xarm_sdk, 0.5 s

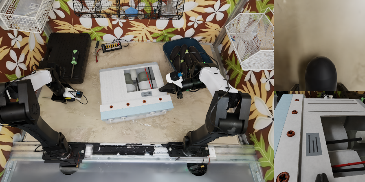R 245 -171 180, -2 93 -37, 100 3 3, 0. L 287 349 13, -1 0 -100, -99 12 1, 46. Camera -113 -36 834, 48 -2 -88, -2 -100 1
right.set_servo_cartesian([245.0, -170.9, 180.2, 176.0, -68.3, 95.3])
right.set_gripper_position(0)
left.set_servo_cartesian([287.2, 348.7, 13.2, 179.6, 0.0, -97.0])
left.set_gripper_position(423)

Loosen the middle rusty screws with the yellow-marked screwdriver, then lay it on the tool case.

right.set_servo_cartesian([238.2, -175.2, 163.0, 180.7, -64.6, 92.1])
left.set_servo_cartesian([286.6, 341.2, 88.6, 179.7, -0.2, -96.3])
left.set_gripper_position(0)
